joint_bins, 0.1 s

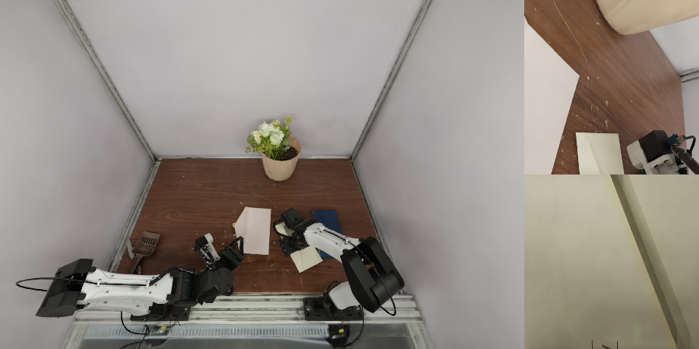R joints 29 85 41 -34 5 5, 228 -191 17, 17 1 -99, 41 -91 6, 80. L joints -84 66 32 1 -58 -92, 172 34 184, 88 -35 -30, 8 -53 85, 61. Camera -107 -60 903, 63 0 -77, 0 -100 -1

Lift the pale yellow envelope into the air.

128 128 128 128 128 128 224 128 129 128 128 127 127 173
